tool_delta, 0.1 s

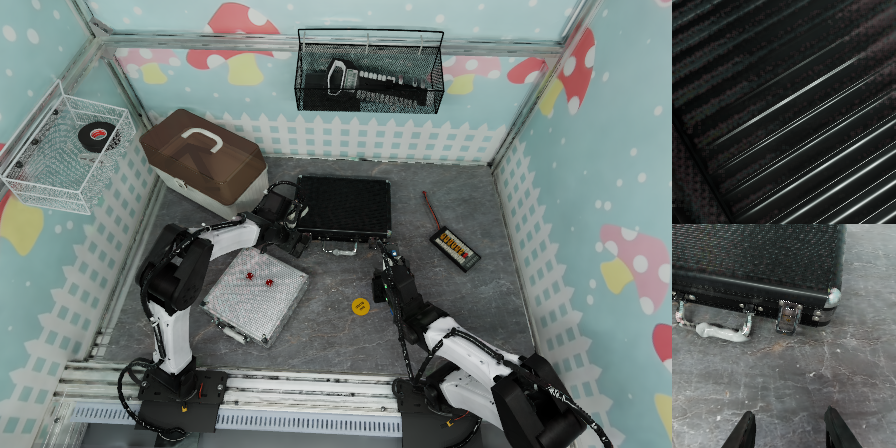R 143 856 390, -14 58 80, 98 0 17, 40. L -116 931 530, 28 88 38, 82 -1 -58, 97. Camera 945, 1 85 53, 100 -2 0

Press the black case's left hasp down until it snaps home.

R500500500500500500500 L503507499501500500501
